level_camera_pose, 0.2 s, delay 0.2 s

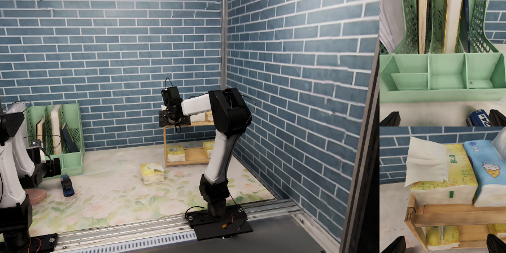R -72 332 1168, -6 40 91, 100 -3 8, 85. L -604 475 1021, -29 22 93, 95 -1 30, 93. Camera 581, 0 30 96, 100 1 0
R482583542494540591600497508085 L349619505471522593595499530093

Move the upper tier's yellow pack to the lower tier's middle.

R482581545492537592600499509085
